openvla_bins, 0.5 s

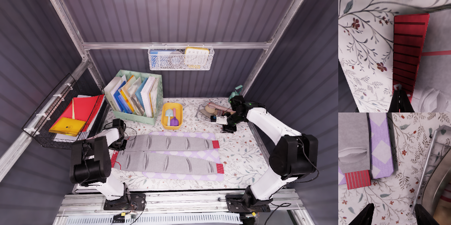R 330 92 782, -20 45 87, 16 -86 49, 55. L -339 232 804, -38 56 73, 92 28 27, 0. Camera 798, 0 -63 -78

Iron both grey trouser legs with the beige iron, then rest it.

141 61 158 161 183 130 161 128 128 128 128 128 128 0
